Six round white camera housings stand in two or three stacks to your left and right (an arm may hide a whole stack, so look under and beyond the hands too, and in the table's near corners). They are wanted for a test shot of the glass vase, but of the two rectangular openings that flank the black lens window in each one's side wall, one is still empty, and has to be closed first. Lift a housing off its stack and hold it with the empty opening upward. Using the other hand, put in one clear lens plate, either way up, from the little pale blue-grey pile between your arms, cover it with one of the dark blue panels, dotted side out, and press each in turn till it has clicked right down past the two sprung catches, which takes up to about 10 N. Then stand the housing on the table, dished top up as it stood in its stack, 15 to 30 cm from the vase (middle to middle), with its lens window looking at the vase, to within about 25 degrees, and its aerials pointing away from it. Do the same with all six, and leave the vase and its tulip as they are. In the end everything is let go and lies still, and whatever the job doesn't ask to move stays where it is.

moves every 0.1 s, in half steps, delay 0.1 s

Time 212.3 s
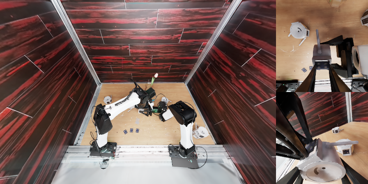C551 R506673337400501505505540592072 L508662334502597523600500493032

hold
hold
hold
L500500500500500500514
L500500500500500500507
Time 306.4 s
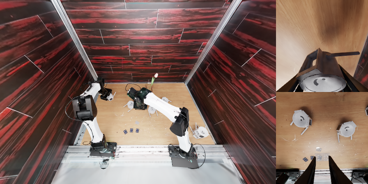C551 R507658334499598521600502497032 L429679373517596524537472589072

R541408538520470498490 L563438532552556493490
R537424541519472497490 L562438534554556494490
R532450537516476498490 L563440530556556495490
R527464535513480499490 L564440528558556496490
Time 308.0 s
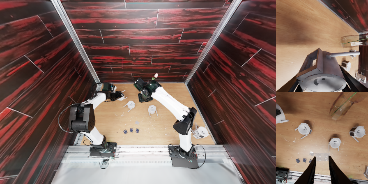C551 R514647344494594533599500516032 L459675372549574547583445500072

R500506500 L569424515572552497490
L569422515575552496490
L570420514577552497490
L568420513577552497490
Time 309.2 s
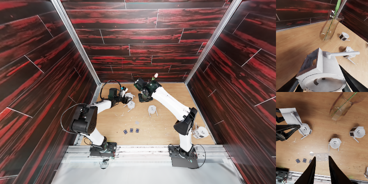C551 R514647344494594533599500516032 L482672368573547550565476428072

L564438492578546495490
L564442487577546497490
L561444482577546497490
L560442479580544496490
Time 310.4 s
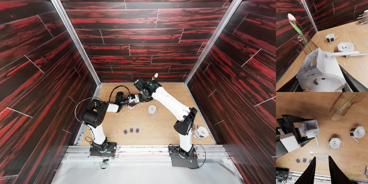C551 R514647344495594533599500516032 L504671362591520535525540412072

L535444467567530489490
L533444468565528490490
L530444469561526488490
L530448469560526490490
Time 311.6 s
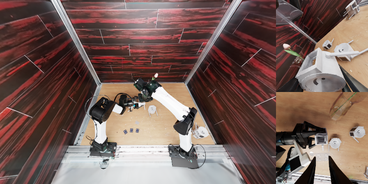C551 R514648344495594533599500516032 L513671355597508522509573432072

L507448483532514489490
L507450483529512488490
L506450485527512487490
L506450485526512489490
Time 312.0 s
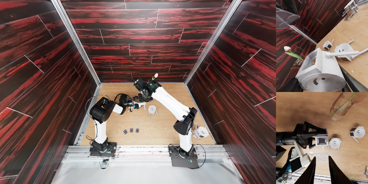C551 R514648344495594533599500516032 L513670355598507521509575435072

L505456487523510490490
L504464491520508493490
L502470494516504493490
L501476498510502496490
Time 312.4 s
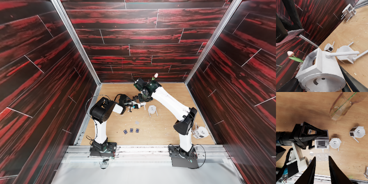C551 R514648344495594533599500516032 L514666353599503516508580440072

L500482500506500496490
L499488502
L499492502
L499494502
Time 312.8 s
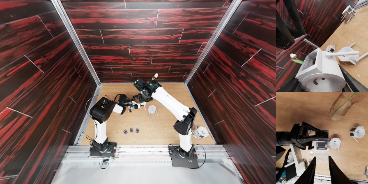C551 R514648344495594533599500516032 L514665353599501516509581442072

L499496502
hold
hold
hold
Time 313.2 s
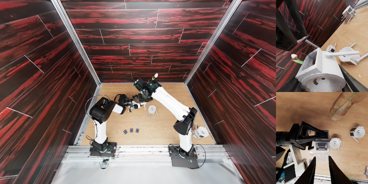C551 R514648344495594533599500516032 L514664353599500516509582443072

hold
hold
R498510506499502502490
R497516512499506502490
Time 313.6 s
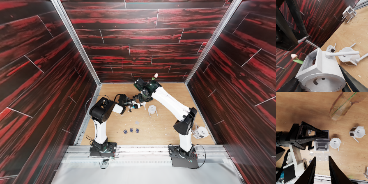C551 R514648344495594533599500516032 L514664353599500516509581442072

R496522516498506504490
R495522513497506503490
R494522510497506503490
R493522508497506503490
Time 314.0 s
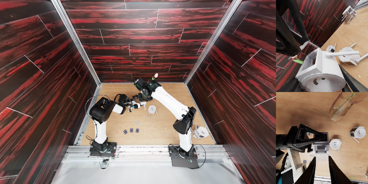C551 R514650346495594532599500513032 L514664353599500516509581442072

R492522510498506506490
R493518508498504506490
R495520507
R496520505
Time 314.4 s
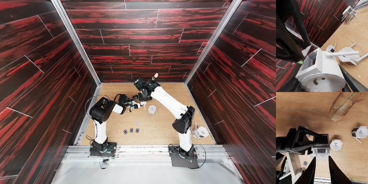C551 R513651348494594533599502512032 L514664353599500516509581442072

R495520502
R496518500
R496516500
R498516499
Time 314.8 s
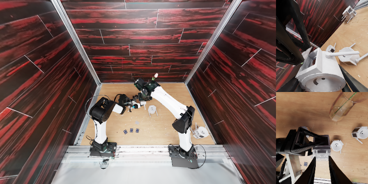C551 R513652348494594533599503511032 L514664353599500516509581442072

R498514499
R498514499
R498512499
R499508497500502500504
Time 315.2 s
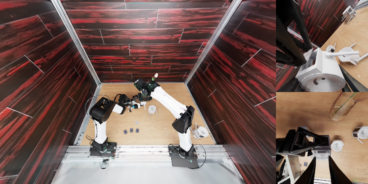C551 R513653348494595532599503511032 L514664353599500516509581442072

R498504499
R500500500500500500490
R498494499
R498494499
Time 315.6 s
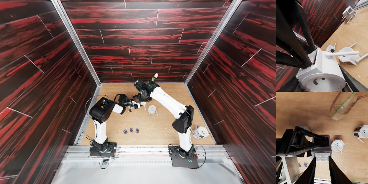C551 R513654348494595531599503511032 L514664353599500516509581442072

R498494499
R500494500502500501504
R500494500502500501490
R500494500502500501493
R500494500502500501493
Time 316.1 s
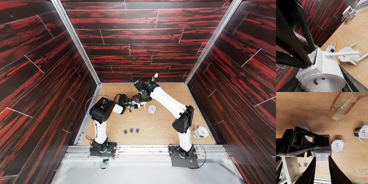C551 R513654348494595531599503511032 L514664353599500516509581442072

R500494500502500501493
R500494500
R500494500
R500496500
R500496500
R500496500
R500496500
R500496500
R502496501500500500514
R502496501500500500507
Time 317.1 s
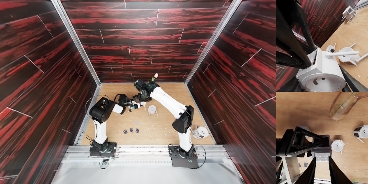C551 R513654348494595531599503511035 L514664353599500516509581442072

R502496501
hold
hold
hold
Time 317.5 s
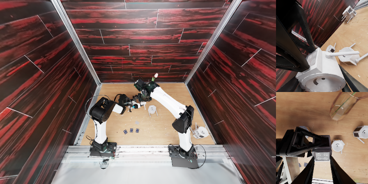C551 R513654348494595532599503511039 L514664353599500516509581442072

hold
R501498498
R500496496
R499496497500500500461
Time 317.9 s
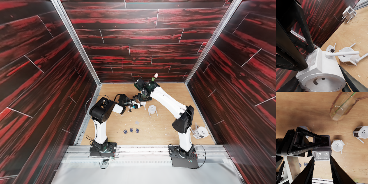C551 R513653348493595532599503511039 L514664353599500516509581442072

R501502498499500497461
R501504498499500497485
hold
R502506501
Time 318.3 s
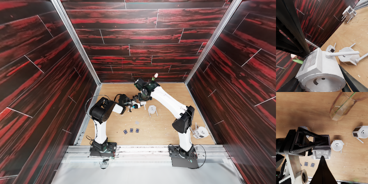C551 R513652348493595532599503511000 L514664353599500516509581442072

R501506503
R499506502
R499506502
R499506502
R499506502
R499508502
R499508502
R500508500
R500506500
R500504500
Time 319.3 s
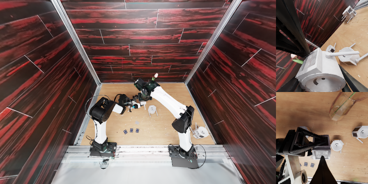C551 R513652348494595532599503510000 L514664353599500516509581442072

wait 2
R499504497
R498504495
R498504495
R500506496
R499506497
R498506499
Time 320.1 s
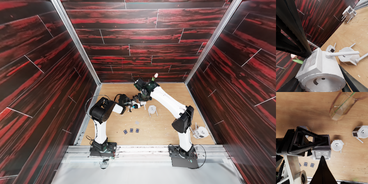C551 R513653348495595531599502511000 L514664353599500516509581442072

R497504501
R497506501
R499508502
R499510502
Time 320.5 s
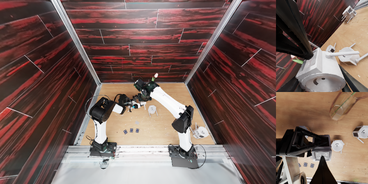C551 R513654348495595531599502511000 L514664353599500516509581442072

R498512504
R498516504
R498522506
R497524507 L500492500
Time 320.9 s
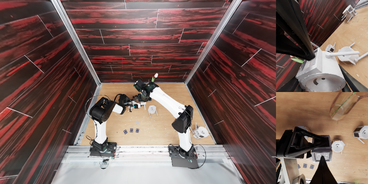C551 R513656349495595532599502510000 L514666353598503517509579439072

R496530509499494519500 L502486501508502497490
R492538510497488533500 L503482499510502496490
R493542512496490531500 L503480497510504496490
R489540517495492522500 L503474497513504495490
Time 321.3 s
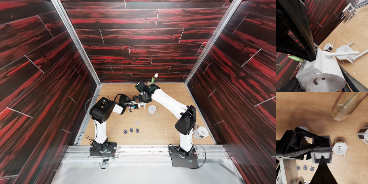C551 R513659349485593533598512513000 L514668354598504518508578438072

R491546516494494508500 L503474497513504495490
R495546513494496504500 L505474493513506495490
R498552510493498501500 L509474489513508495490
R501558509493498501500 L512474487513508495490
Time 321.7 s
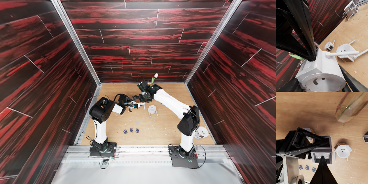C551 R512659351480592533598515515000 L513668355598505520509578438072

R500562511493498501500 L510474487513508495490
R501566513492498499500 L510474487511508494490
R501568513492498499500 L510472487511508494490
R500568511490500498500 L511470485511510494490
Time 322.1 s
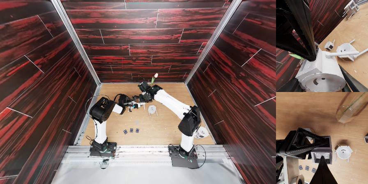C551 R512660351479592534597517516000 L513669356598505521510578438072

R500566511490500498500 L511470485513510495490
R501564509478498495500 L511468483514510493490
R501564507468496493500 L511468483514510493490
R502564505458494492500 L511468483514510493490
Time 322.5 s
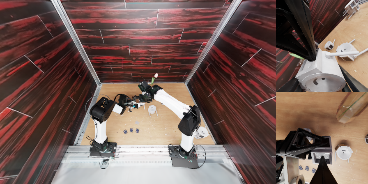C551 R511660352479593531597517516000 L512669356597505523510578438072

R504566500454494492500 L513468479514512493490
R506566496463494491500 L516466476514514493490
R506566496473496493500 L517466475514516493490
R506566496481498494500 L517466475514516493490
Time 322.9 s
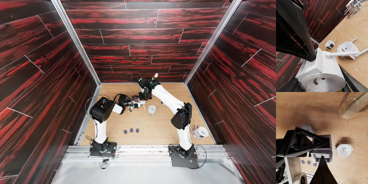C551 R511660352479596518597518515000 L512669357597505524511578438072

R505566498483498493500 L517466475514516493490
R504566500483498493500 L514468477514514493490
R504566502485498494500 L512466481514512493490
R502566505487498495500 L511468483513512495490
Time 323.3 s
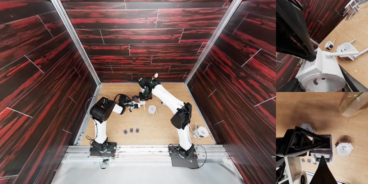C551 R512660351479597516597518515000 L513669356598505522510578438072

R501566507488498493500 L511470485511510494490
R501566507488498493500 L511470485511510494490
R489566506488496497500 L511470485511510494490
R476564505488496502500 L510470487511510494490
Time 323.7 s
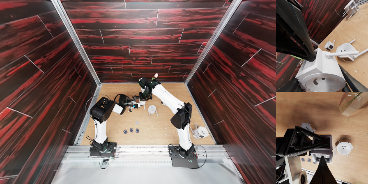C551 R512659351479597515597518515000 L513669355598505521509578438072

R478564506488496502500 L509472489511508494490
R469564507490494503500 L509472489511508494490
R465564507491494505500 L509472489510508496490
R458564507491494507500 L509472489510508496490
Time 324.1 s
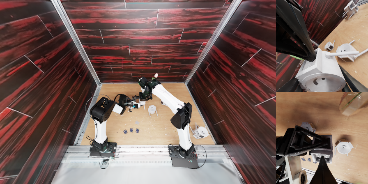C551 R512659350479597515597518515000 L513668355598504520509578439072

R459564509491494507500 L508474490509508495490
R456562508490492509500 L508474490509506495490
R449562507491492511500 L508474490509506495490
R443560507490492513500 L508474490509506495490
R439560505492490514500 L508474490509506495490
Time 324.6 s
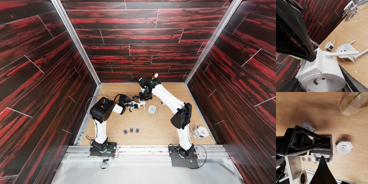C551 R512659350479597515597519515000 L513668355598504520509579439072

R439560505492490514500 L508474490509506495490
R441560508492492514500 L508476490509506495490
R441560508492492514500 L508476490509506495490
R441560508493492512500 L508476490509506495490
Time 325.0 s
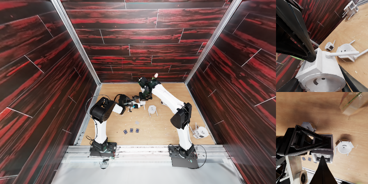C551 R511659350479597514597519515000 L513668355598504520510579439072

R442560509493492512500 L508476490509506495490
R442562509493492512500 L508476490508506497490
R442562509493492512500 L508478490508506497490
R444562510493492512500 L508478490508506497490
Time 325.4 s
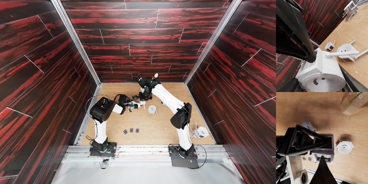C551 R511659350479597514597519515000 L513668355598503520510579439072

R457548506500496504500 L508478490508506497490
R468534504510500497500 L508478490508506497490
R480520501517504490500 L508478490508506497490
R493506501521508485500 L507478492508506497490
R503496503525512482500 L506482496
R515490506525514480500 L504490502
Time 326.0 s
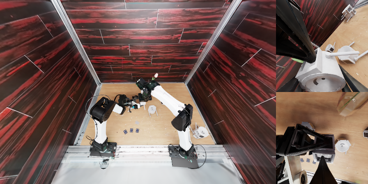C551 R511657347487596523598510515000 L514665353599500516509582443072

R514474502521512487500 L502498505
R512456498514508493500 L498504510492494503490
R505468504507506499500 L493512512490492504490
R500484511504504500500 L492522514487492505490
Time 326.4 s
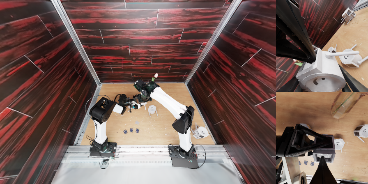C551 R513651346493595530599503512000 L515659352599496513510585448072

R499506517 L489542515482492508490
R500516522 L490548513479492509490
R498514521 L490548513482492508490
R498512521 L491542511484492507490
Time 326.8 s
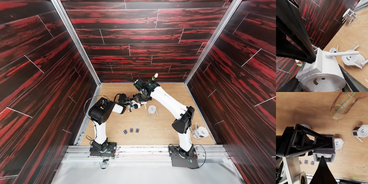C551 R513651346494595530599502512000 L515660352599497513510584447072

R497508518 L494538510487494505490
R498504516 L495534507487494505490
R498500514 L496528505490496504490
R498496514505502504500 L494522504490496503490
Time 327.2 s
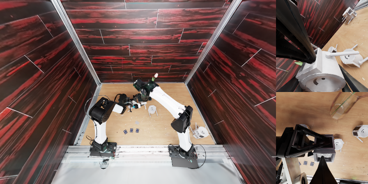C551 R512653347495595530599501512000 L515662352599499515509583445072

R500494511 L497518503492498503490
R500496504 L497512503495498502490
L497506503
R502498496 L497502503
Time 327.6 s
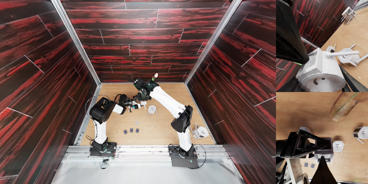C551 R512653349494595532599503511000 L515664352599500515509581443072

R502498496
R502498496
R502498496
R502498496
R502498496
R502498496
R502498496
R502498496
R502498496
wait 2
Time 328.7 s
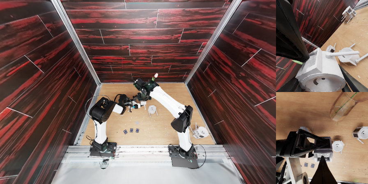C551 R512653349494595532599502511000 L515664353599500516509581442072

R503502499
R504504500
R504506502
R500502504
R497498507
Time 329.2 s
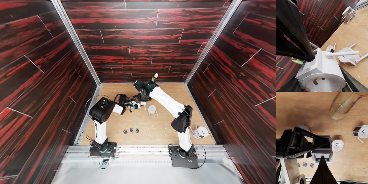C551 R513655348496595530599501511000 L515664353599501516509581442072

R497498507504500506500
R498502510505500504500
R498504510 L503496499
R497512514 L503494499
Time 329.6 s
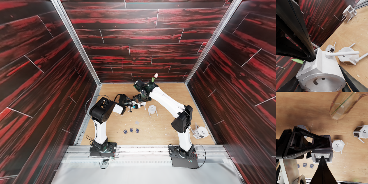C551 R513656348496595530599501511000 L514665353599501517509580441072

R498518516 L503492499
R494526519501494520500 L503490499
R494536521499490534500 L503486497505502498490
R493540523498490532500 L503482497508504497490
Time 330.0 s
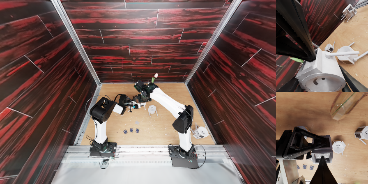C551 R513658349489594531599507512000 L514667354598504518508579439072

R489540526498492521500 L502476494510504496490
R489546526499496508500 L502474494511504494490
R493546523 L505474493510506496490
R498552521 L506474490510506496490
